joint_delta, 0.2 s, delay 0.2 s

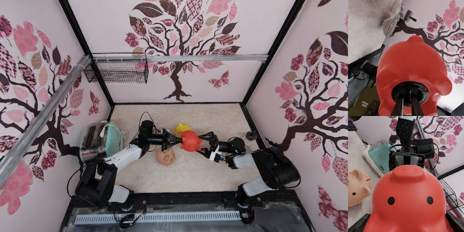R joints 15 88 18 87 -68 -50, 232 -80 215, 10 99 10, 41 -13 90, 83. L joints -23 81 41 19 64 -102, 252 29 220, 2 -99 -17, 51 -13 85, 8. Camera -135 62 883, 65 -1 -76, -2 -100 0

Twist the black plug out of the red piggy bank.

R500500500500500500459 L497502496517484489499
